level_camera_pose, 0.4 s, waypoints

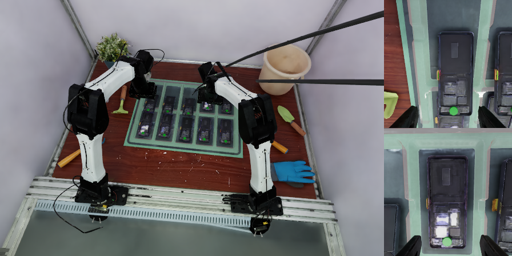R 99 818 602, 3 94 34, 99 0 -11, 63. L -199 781 587, 2 99 15, 99 0 -10, 63. Camera 872, 2 88 48, 100 -2 0
R525704401503594534599500489063 L450695397502599515599500490063

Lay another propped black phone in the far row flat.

R508696392507594534599496488062
